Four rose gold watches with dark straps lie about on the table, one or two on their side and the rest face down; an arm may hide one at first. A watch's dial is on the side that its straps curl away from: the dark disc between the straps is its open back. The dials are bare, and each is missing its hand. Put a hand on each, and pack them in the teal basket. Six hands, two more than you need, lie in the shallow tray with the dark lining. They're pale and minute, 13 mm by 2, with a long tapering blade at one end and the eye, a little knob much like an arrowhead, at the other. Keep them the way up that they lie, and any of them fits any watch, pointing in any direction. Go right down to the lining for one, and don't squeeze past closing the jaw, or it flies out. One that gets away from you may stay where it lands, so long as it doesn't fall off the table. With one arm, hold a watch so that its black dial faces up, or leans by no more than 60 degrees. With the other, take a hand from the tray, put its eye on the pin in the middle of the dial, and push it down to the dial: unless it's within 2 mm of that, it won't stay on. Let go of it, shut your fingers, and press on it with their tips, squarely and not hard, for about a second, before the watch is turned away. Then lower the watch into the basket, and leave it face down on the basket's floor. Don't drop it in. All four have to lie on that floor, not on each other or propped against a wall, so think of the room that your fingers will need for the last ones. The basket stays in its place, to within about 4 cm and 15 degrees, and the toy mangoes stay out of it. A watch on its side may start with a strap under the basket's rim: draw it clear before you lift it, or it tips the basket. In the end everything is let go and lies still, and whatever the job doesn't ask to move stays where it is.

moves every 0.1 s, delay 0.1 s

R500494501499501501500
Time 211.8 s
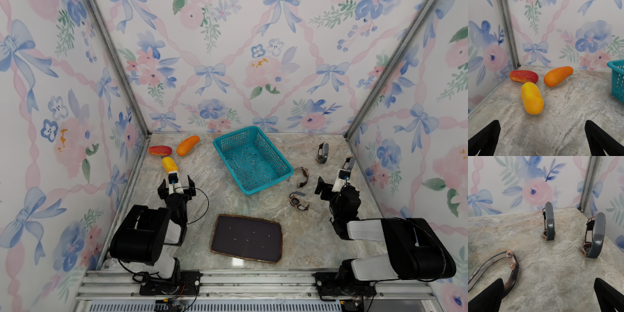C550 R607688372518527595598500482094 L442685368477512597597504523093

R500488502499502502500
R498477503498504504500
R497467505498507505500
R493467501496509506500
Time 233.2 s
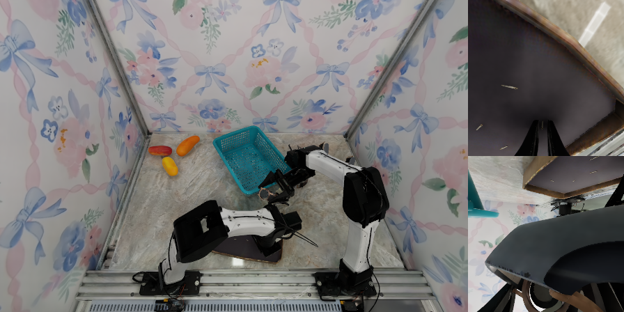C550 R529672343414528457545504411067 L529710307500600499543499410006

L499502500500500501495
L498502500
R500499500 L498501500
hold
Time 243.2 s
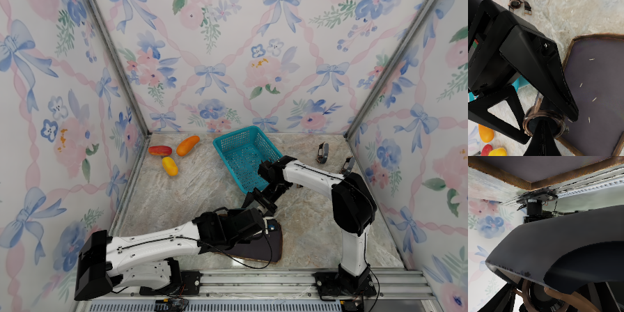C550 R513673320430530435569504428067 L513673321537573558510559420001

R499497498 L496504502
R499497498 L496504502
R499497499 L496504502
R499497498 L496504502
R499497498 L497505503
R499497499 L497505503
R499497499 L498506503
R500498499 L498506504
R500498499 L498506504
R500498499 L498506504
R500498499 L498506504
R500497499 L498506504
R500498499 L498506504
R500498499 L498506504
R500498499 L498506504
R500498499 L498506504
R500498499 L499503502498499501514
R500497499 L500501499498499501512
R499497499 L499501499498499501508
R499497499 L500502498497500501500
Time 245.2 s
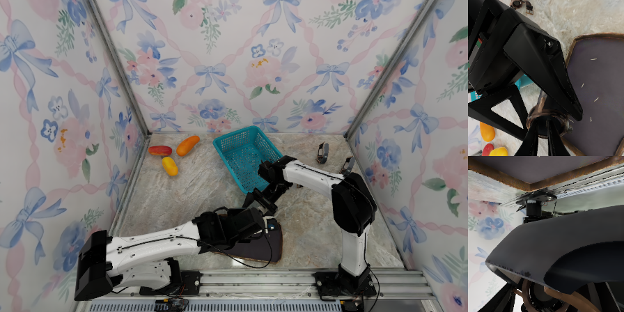C550 R513673320431530435569503428067 L513672322536572559511559420012

R499497500 L499500497497500501500
R499497500 L498498495497500501500
R499497500 L496495492497500501500
R499498500 L495492491
R499498502 L495493492
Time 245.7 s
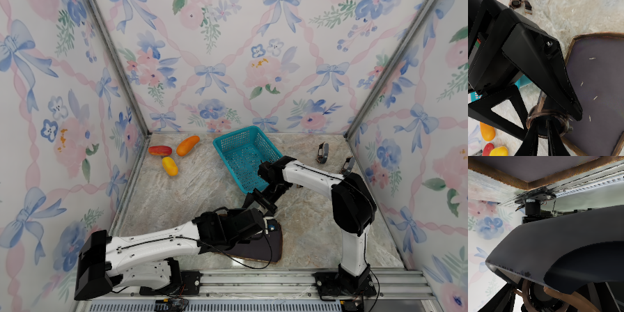C550 R513672319431529434570502428067 L512672321536573559510559420012

R500500503 L496494494
R501502504 L498496495
R501503504 L499496495
R501503504 L500496495
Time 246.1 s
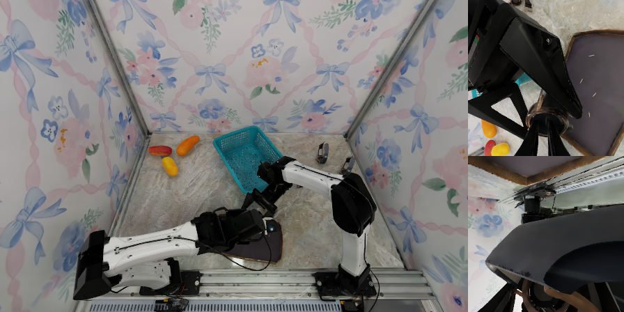C550 R513672318430527434569502428067 L511671320534573559510560420012

R501503504 L501496495
R501503504 L502495496
R502503504 L503495497498500497500
R502504503503499499500 L504495498499501497500
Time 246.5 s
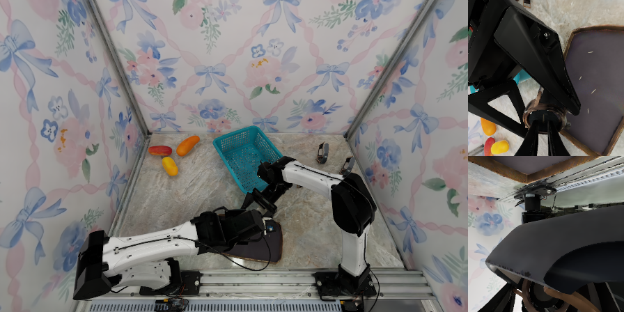C550 R512671319430526434569502428067 L510671320533575558510559420012

R501505502503499499500 L505496498
R501505502503499499500 L505496499
R501505502 L504496499
R501505502 L503496500
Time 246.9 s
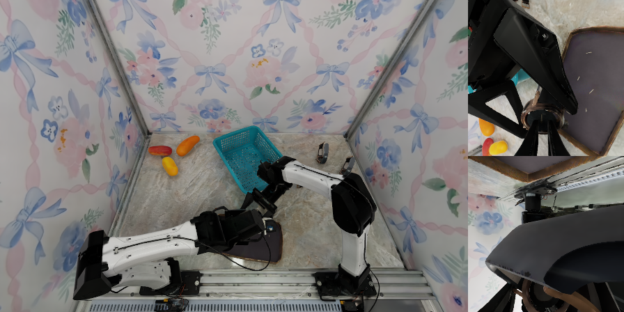C550 R512671319430526434569504428067 L511671319533575557510557419012

R501505502 L503496501
R501505501 L502496501
R501504501 L502497501
R501503501 L502498501
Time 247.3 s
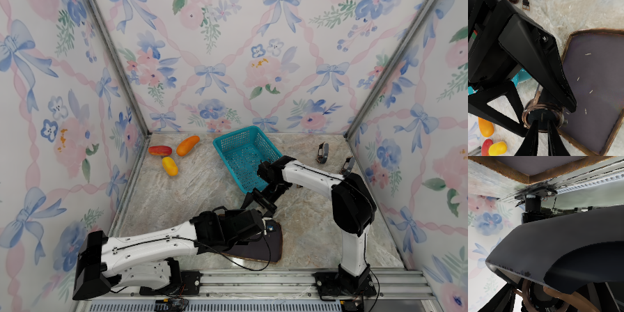C550 R513671319431528434570505429067 L511671319534575557510557419012

R501502501 L502499501
R500502500
hold
hold
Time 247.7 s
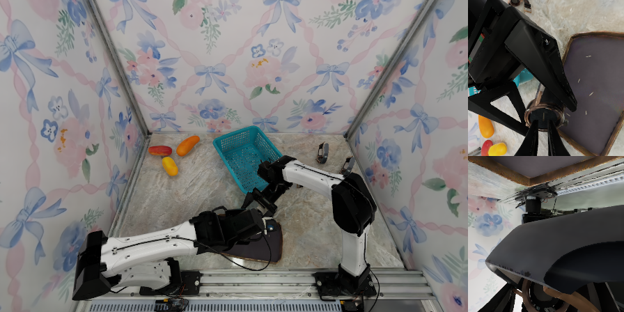C550 R513672319430529434570505429067 L511670319535574557511558419012

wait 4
L500501500500500501495
L500501499500500501495
L501502500500500501495
L501504501500500501495
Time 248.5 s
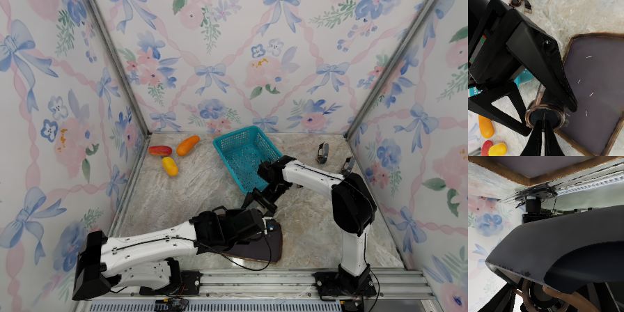C550 R513672319430529434570505429067 L511670319535574557511558419002

L501504502
L501504502
L501504501
L500504500
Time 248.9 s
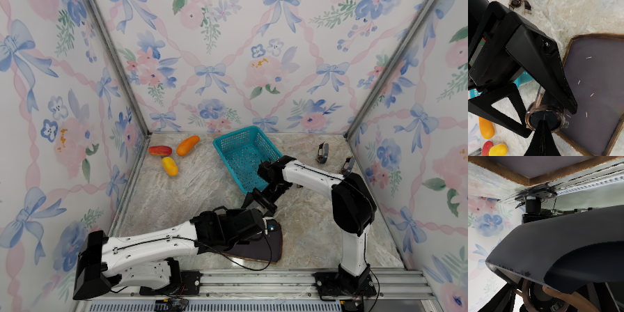C550 R513672319431529434570505429067 L512670320536574557510558419000

L500504500500500501505
L500504500
L499504500
L499504500
L499503500
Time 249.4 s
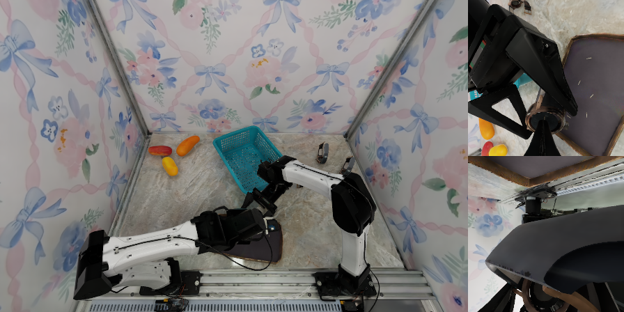C550 R513672319431529434570504429067 L512670320536574557510558419000

L498503500
L498503500
L498503500
L498503500
L499502500
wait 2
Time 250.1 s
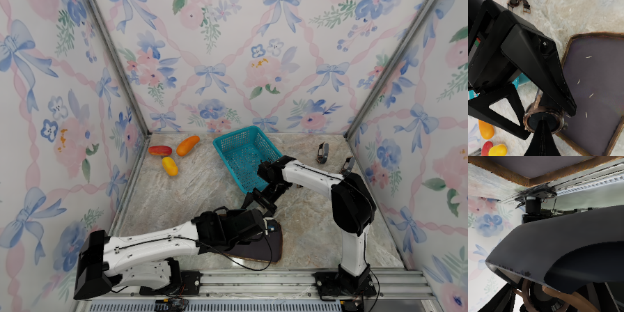C550 R513672319431529434570504429067 L512671320535574557510558419000

hold
L500501501
L500503502
L500503502
L500503502
L501501503
L501501503
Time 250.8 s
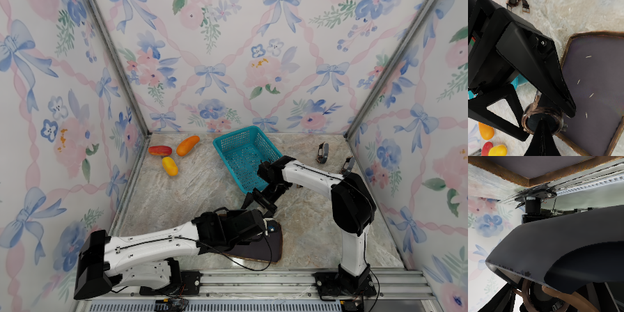C550 R513672319431529434570504429067 L512672320535574557509558419000

L501502504
L501503504
L502504504
L502504504
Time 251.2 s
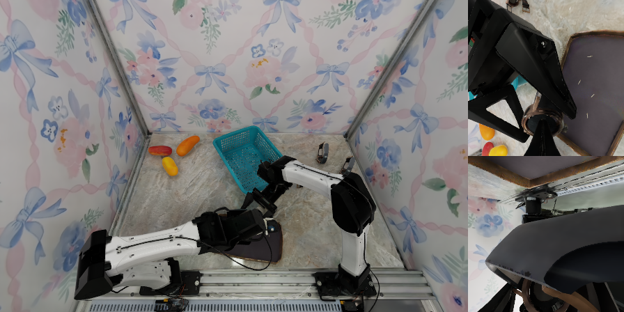C550 R513672320430529434570504428067 L512672320535574558509559419000

L502503503
R500498499 L501503503
R500498499 L501503502
R500498499 L501503503
R500498499 L501503502
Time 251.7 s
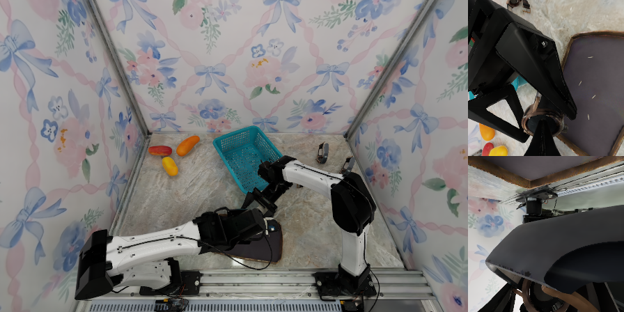C550 R513673320430529434569504428067 L513672321535574558509559420000

R500498499 L501503502
R499498498 L500502501
R499497498
R499497498
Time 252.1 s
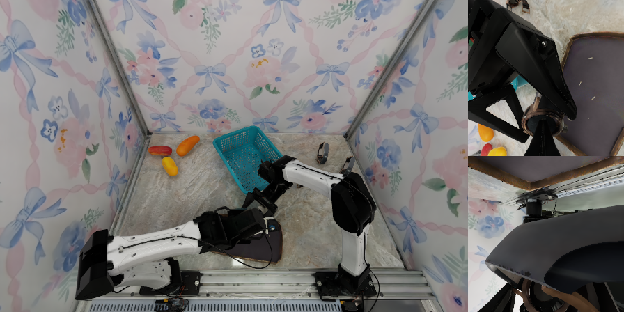C550 R513673320430530435569504428067 L513673321536574557510558419000

R499497498
R499497498
R499497498
R500497499 L495491493
R501497500501500501500 L491481484
R509492502509499501500 L486474478499499501500
R517488505517498501500 L482468476
R524486510525498500500 L482471481498497500500
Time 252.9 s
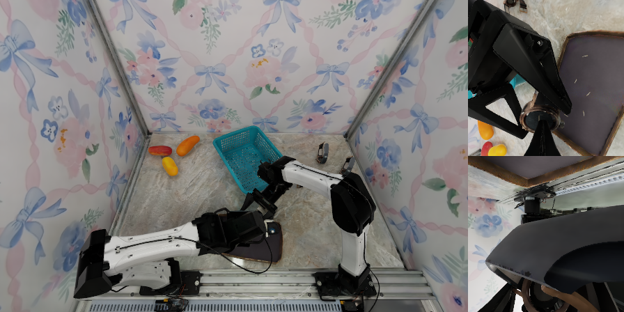C550 R513671318431529434570506429067 L512670316535575556508557418000

R529485513531497499500 L482478486498497500500
R529488517534498498500 L483487490497497502500
R528493521535497496500 L486490491497498502500
R525497525535497496500 L489490492497498501500
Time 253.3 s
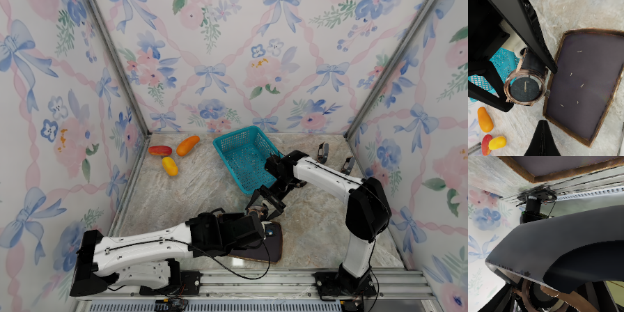C550 R520664319431541440572524435067 L508667314532577555509555417000

R522498530536497496500 L491492493496498500500
R519500536536498496500 L493495493495498501500
R516500540537498496500 L494497493494499501500
R512500546538498497500 L495499494494499501500
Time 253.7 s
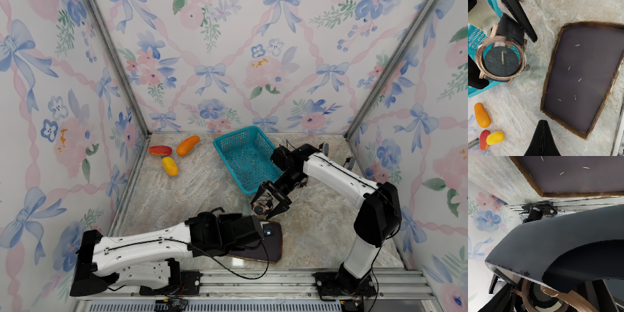C550 R523662324434555449574539445067 L506668313529580553509553415000

R510500551539497498500 L494501495493498501500
R506500558540497499500 L494503496492498502500
R504501563540497499500 L494505495492498502500
R500505567539498498500 L495506495492498502500
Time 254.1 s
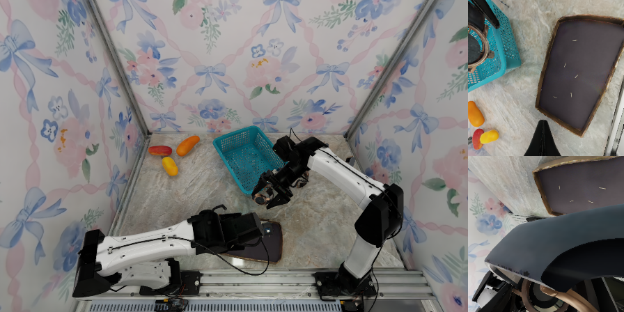C550 R524660333434566463575554462067 L505671313526584549510548413000

R498510571538498498500 L496505495492498502500
R497514575538498497500 L495507495491498503500
R497514578538498497500 L495507495491498503500
R500510565532500497500 L495503494493499502500
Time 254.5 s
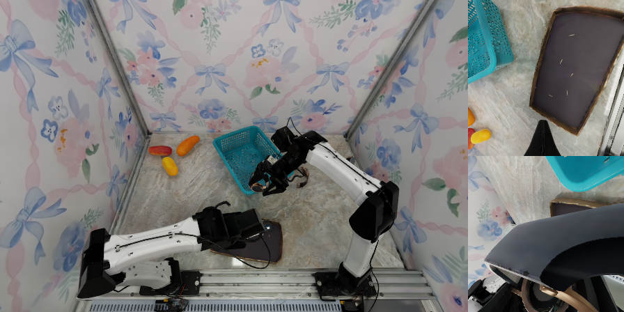C550 R521662346435572476576562481067 L505675314522587543512542410000

R500510565532500498500 L496502493494499501500
R500510568534499498500 L496503494494499502500
R500508562530500498500 L496502494494499502500
R500509568532500498500 L496504495494499503500
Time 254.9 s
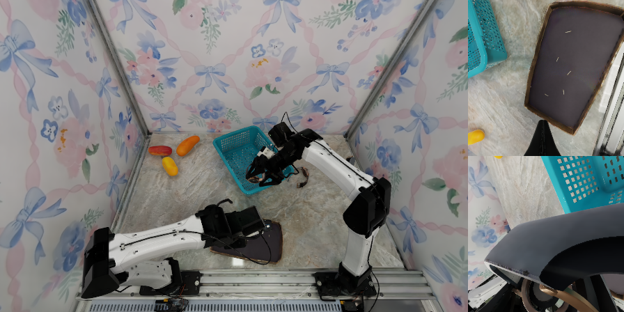C550 R519665355436575486576565497067 L505677314520590540512538408000

R500510571534500497500 L496504495493499503500
R499511578538499497500 L496506495492499503500
R499513582540499497500 L496507495492499503500
R500513584541498497500 L496506494492499503500
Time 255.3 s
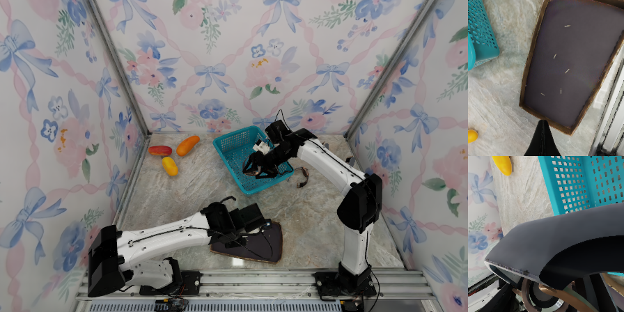C550 R517670366436577497576563514067 L504680315517592535514533406000

R500511585542498497500 L497506494492499503500
R502505572535500498500 L497503494494500503500
R501502572535501498500 L497503494494500503500
R500501575537500498500 L497504494493500503500
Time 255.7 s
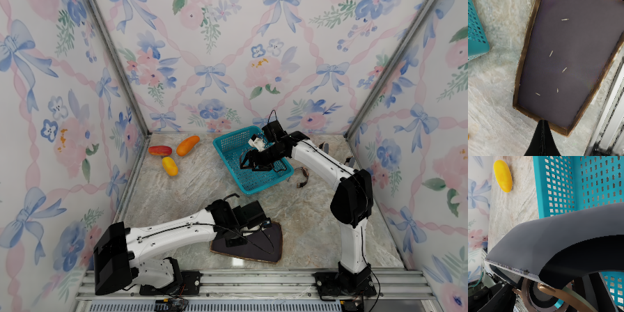C550 R515676377437577508575558533067 L504684315514594530514528405000

R502499568533502498500 L497502495494500502500
R502502572534502498500 L497503495494500502500
R502501575535502498500 L497503494494500502500
R502497569532503499500 L497502494495500502500
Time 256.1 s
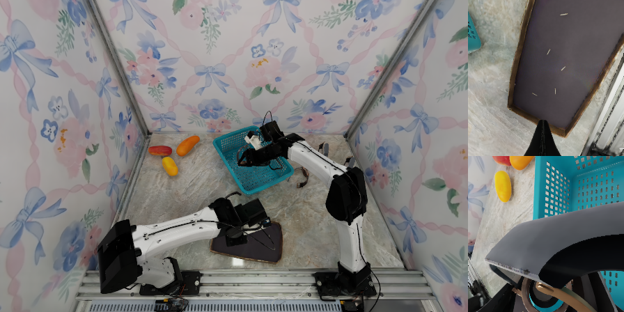C550 R512680387436575518572550548067 L504686315512596526516524404000

R501498572534503499500 L498504495494500503500
R500496575536503499500 L498505495493500503500
R501491570533504499500 L498503495494500502500
R501493573535504499500 L498503495494500502500
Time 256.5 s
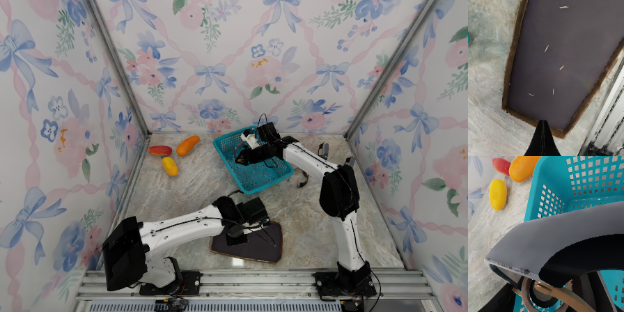C550 R509686397435571527569541560067 L503690315508597521518519403000

R501494575536504499500 L499503495493500502500
R503490569533504500500 L499502495494501502500
R503495570534505500500 L499505495493500503500
R503498570535505500500 L500505495492500503500
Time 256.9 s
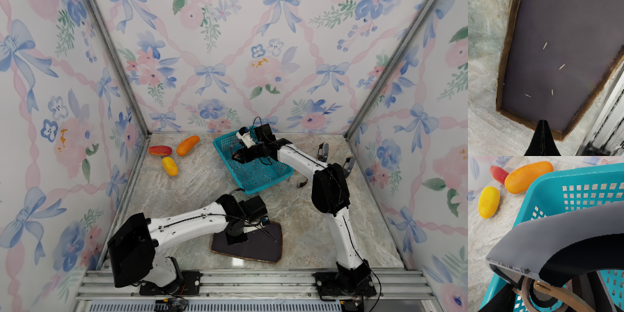C550 R506691406434566534566530569067 L503692316506598517519515403000

R503494568534506501500 L499505495492500503500
R504503562530507501500 L500508496491500503500
R507508556527508502500 L501509496491499502500
R507511554525508502500 L501512497490499502500
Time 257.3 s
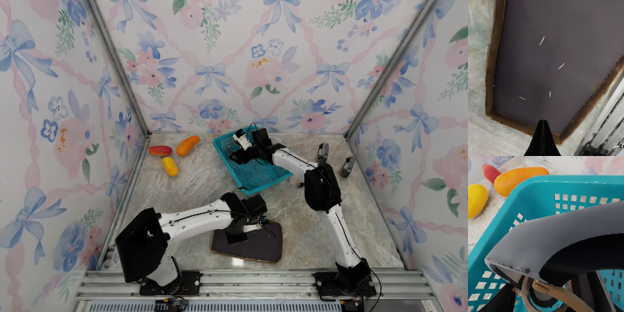C550 R502700413432561541562519576067 L502698316501600509521508403000

R509503549523509502500 L501507496492500502500
R512501544520510502500 L501509495493501501500
R513496541519510503500 L501511494494501501500
R513491540518510503500 L500510493495501501500
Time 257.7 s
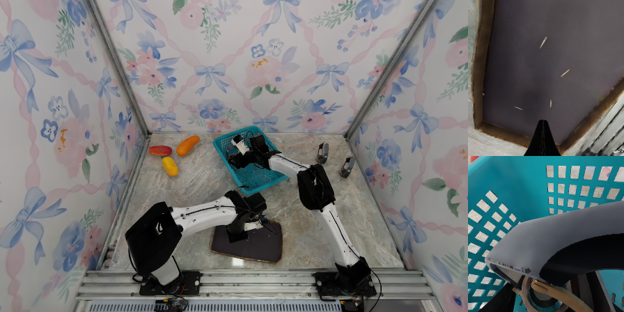C550 R501708416431559543561515577067 L503702317501600504523504403000

R515497537516510503500 L498510492495501502500
R516503534514510502500 L497507492496501502500
R516501533514510502500 L498504492496501501500
R517501532513510501500 L497501492496501501500
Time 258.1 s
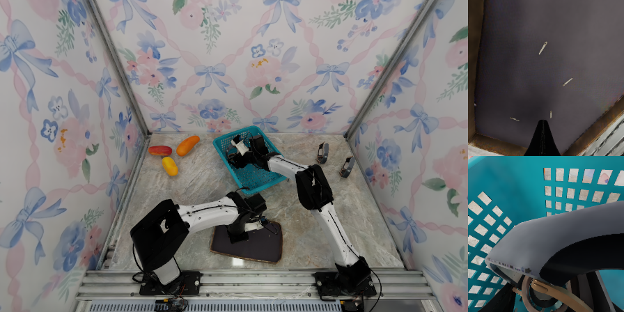C550 R500710418431556545561513578067 L503706317501600503523502403000

R517501531513510501500 L496499492497502502500
R518499531513510501500 L496498492497502502500
R518499531513511501500 L496498491497502502500
R518500531512511501500 L495498491497502502500
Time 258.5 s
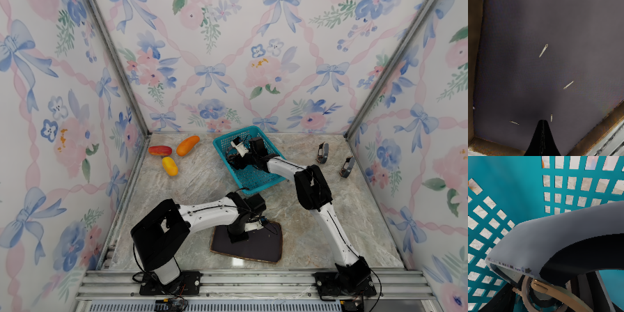C550 R500712418430556545561513578067 L504706317501600502523502403000

R518502531512511501500 L495498491497501503500
R518504530511511501500 L495498492497501502500
R519505529510511501500 L497498495
R519507528509511500500 L499498497
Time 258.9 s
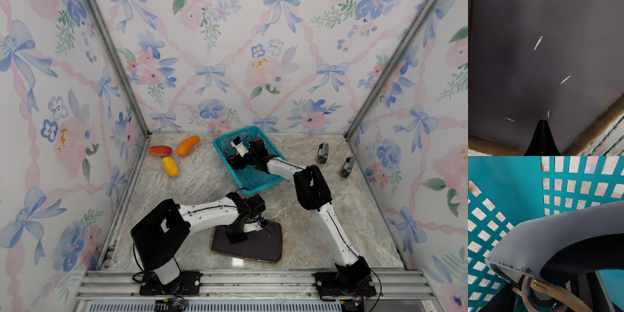C550 R500712419430554547561512579067 L502707316499600500523500403000

R520507527509511500500 L501498499
R520507527508511500500 L501498500
R520506526508511500500 L502498501
R520506526508511499500 L502498501
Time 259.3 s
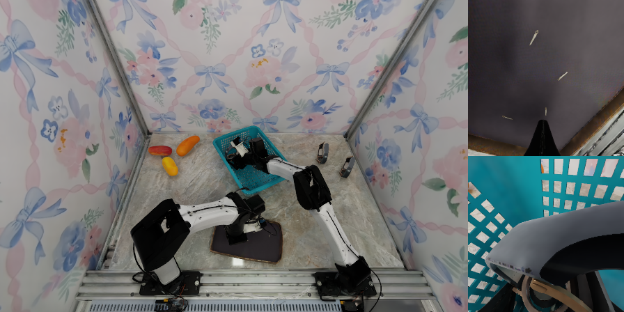C550 R499712419429553547561511579067 L502707315499600499523499403000

R520506526508511499500 L502498501
R520507526508511499500 L502498501
R519506524507510499500 L502498501
R518505519505509499500 L502498501
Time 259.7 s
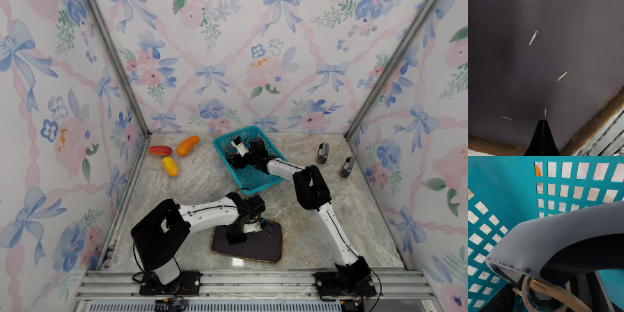C550 R501712422430550551562509578067 L502707315499600499523499403000

R514505514503507499500 L502498502
R510505509502506499500 L502498502
R507504506501505499500 L501498502
R505504503500503499500 L501499501
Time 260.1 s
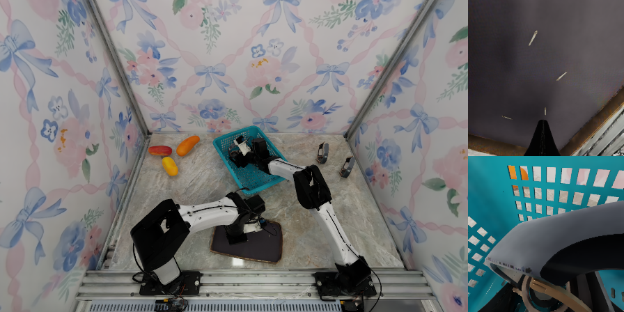C550 R503713425432548556566506575067 L502706315499600499523499403000

R503504502 L501499501
R502504500
R502504500
R501504499
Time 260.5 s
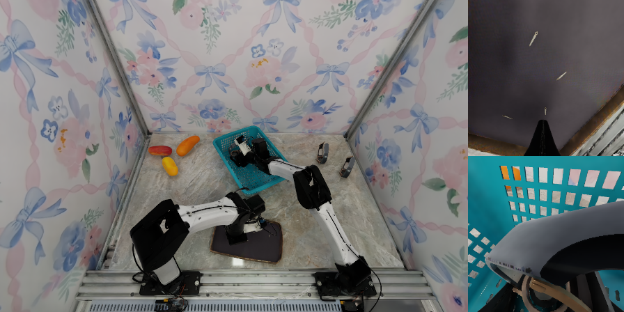C550 R504713426433548557567505574067 L502706315499600499523499403000

R501503499
R501504499
R501504499
R501503499
R501504499
R501503499
R501503499
R501503499
R501503499
R501501499499500499524
R501498499499500499524
R501498499499500499515
R501498499
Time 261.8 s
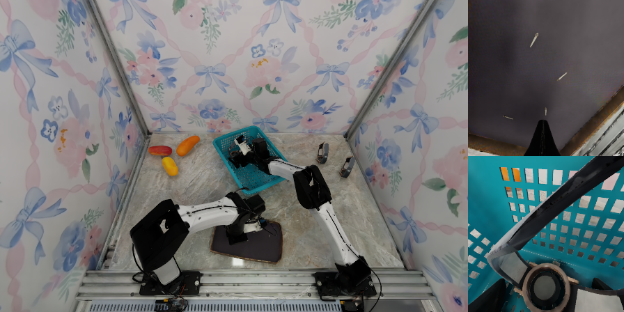C550 R504713426433548557567505574089 L502706315500600499523499403000

R501498499
R501498499
R506488495
R511479490
R520459483
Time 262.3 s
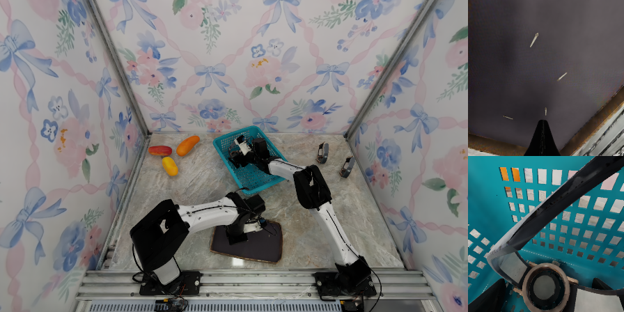C550 R505713425434549557567505574090 L502706315500600499523499403000

R525438477
R524419474
R510420483506498504500
R494423494511497506500
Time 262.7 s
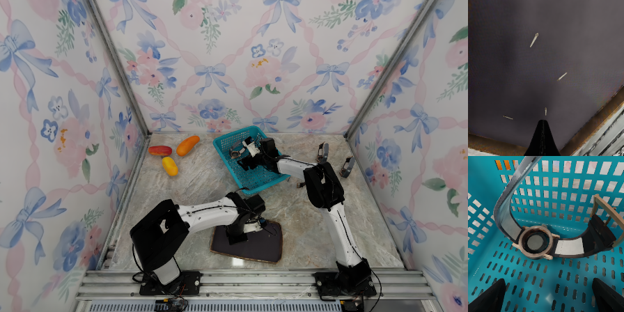C550 R518709417441561553571510569090 L502706315500600499523499403000

R492412493514496507500
R491424493513495506500
R490427494514495507500
R484428501516495508500
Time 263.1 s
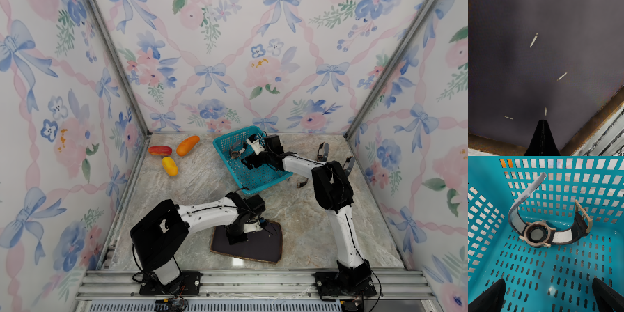C550 R520703415441562552572510569090 L502706315500600499523499403000

R479419490512501506500
R479423491512500506500
R480423493513500507500
R479428497515497508500
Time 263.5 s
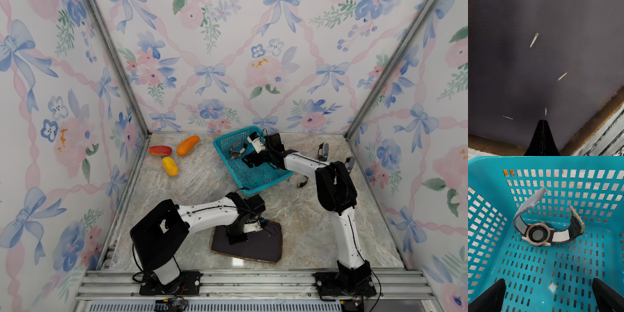C550 R520698413444563554575511565090 L502706315500600499523499403000

R478421488511502506500
R480426489510502506500
R478425491512500506500
R479427498515497508500
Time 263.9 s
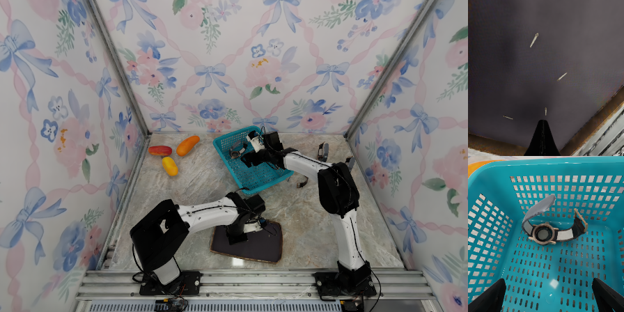C550 R519695409448566553578512562090 L502706315500600499523499403000

R481423494512504507500
R481424496512504507500
R481422498514502508500
R479422502516498510500
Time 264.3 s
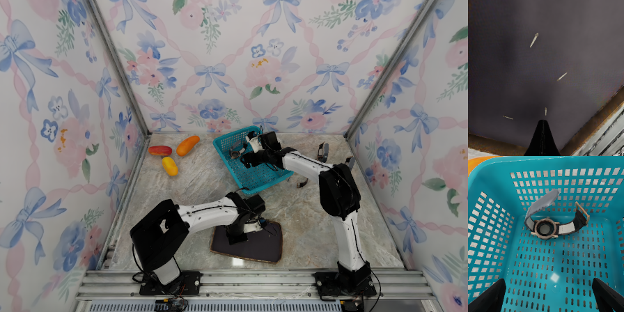C550 R519694407453570554582511557090 L502706315500600499523499403000

R481426504517497510500
R482429505517497510500
R482429505517496510500
R480421497513504508500
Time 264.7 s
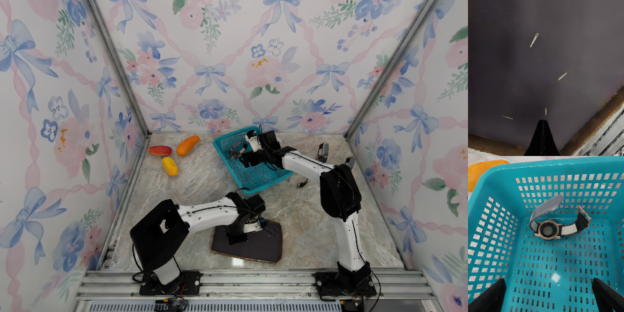C550 R518690406453569555582511556090 L502706315500600499523499403000

R482431498511504507500
R496444494505511505500
R514466492497517502500
R534483495490523500500
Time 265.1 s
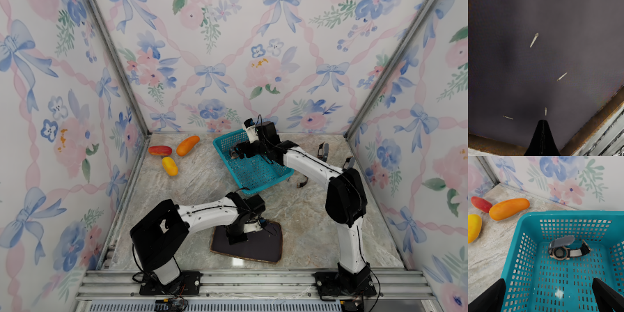C550 R513671404452561563584512552090 L502706315500600499523499403000

R545486500489525500500
R539487501492520501500
R543487503493519502500
R546488504494519502500
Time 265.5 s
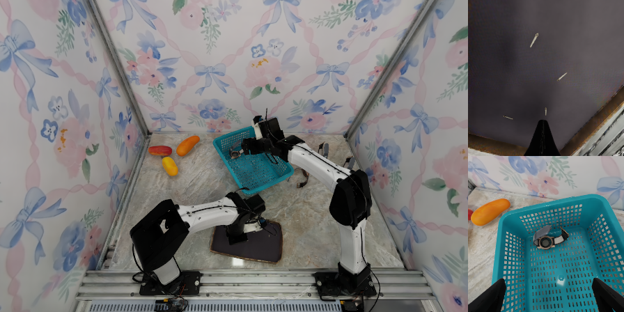C550 R523669405466568565593516532090 L502706315500600499523499403000

R543489504494517502500
R546489504494518503500
R547489504494518504500
R544490502495517503500
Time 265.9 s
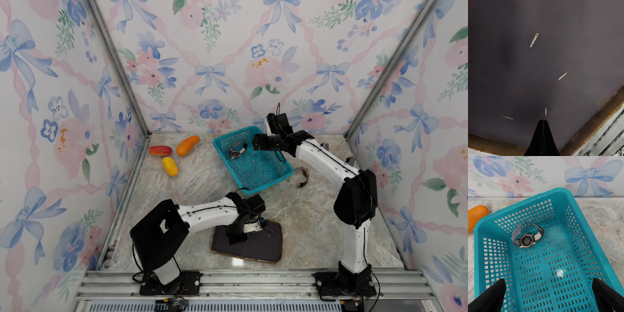C550 R537668406477573564597519514090 L502706315500600499523499403000

R546492502495518503500
R546493501494518503500
R542494500495517504500
R544496500494518504500
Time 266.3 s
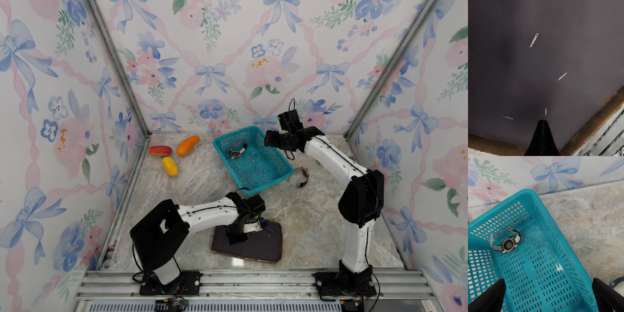C550 R550668408486577562597522495090 L502706315500600499523499403000

R546499498494519503500
R538498498495517503500
R539501497494519503500
R541503496493520503500
